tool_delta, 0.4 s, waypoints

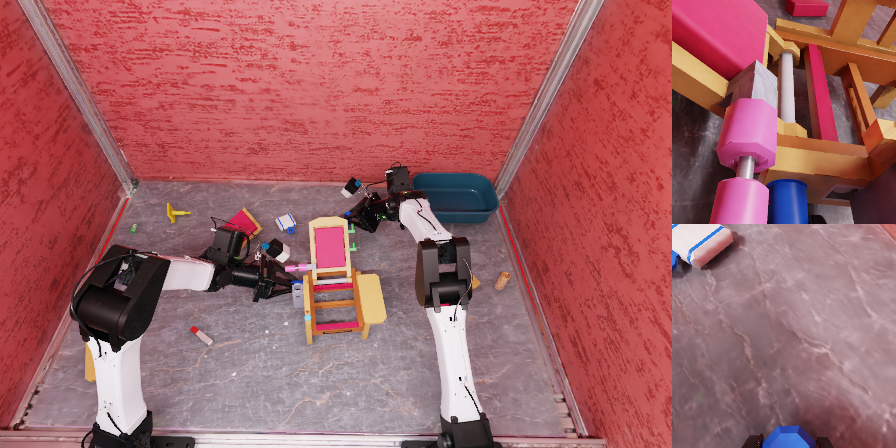R 61 839 711, -72 61 32, 41 0 91, 21. L -85 818 476, 93 36 1, 10 -24 -97, 18. Camera 872, 2 78 63, 100 -2 0

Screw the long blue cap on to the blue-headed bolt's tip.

R542505459498503508490 L500500500500500500496
